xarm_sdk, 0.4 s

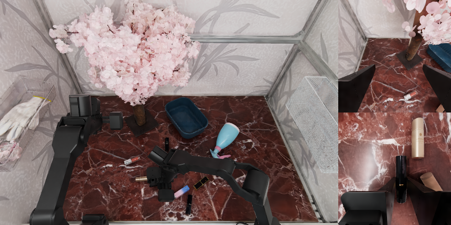R 197 89 15, -4 33 -94, 100 8 -1, 17. L 353 306 290, 78 0 -62, 1 -100 2, 86. Camera -113 56 874, 64 -1 -77, 0 -100 1
right.set_servo_cartesian([197.4, 89.0, 15.1, -179.5, -19.2, 94.7])
right.set_gripper_position(166)
left.set_servo_cartesian([352.5, 306.0, 290.3, 178.5, -51.4, 1.7])
left.set_gripper_position(850)

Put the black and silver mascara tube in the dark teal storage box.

right.set_servo_cartesian([197.9, 88.5, 32.0, -179.4, -19.1, 94.6])
right.set_gripper_position(82)
